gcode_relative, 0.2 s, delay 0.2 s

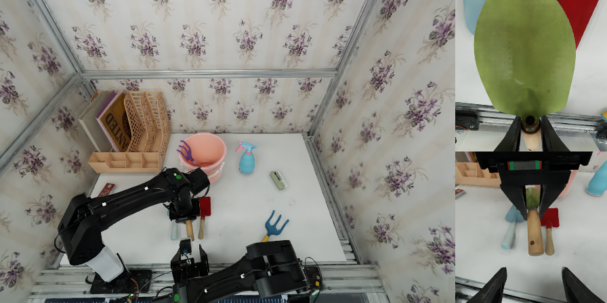R 74 58 121, 88 16 -46, 17 -99 -1, 62. L 180 76 118, -8 -2 -100, 17 -98 1, 22. Camera -128 -61 875, 65 -2 -76, -2 -100 1

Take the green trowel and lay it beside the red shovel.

T1 G91 G1 X0.4 Y-0.6 Z0.0 A0.0 B0.0 C0.0 S61.2
T2 G91 G1 X0.5 Y-0.1 Z1.4 A-0.3 B-0.3 C-0.1 S0.0
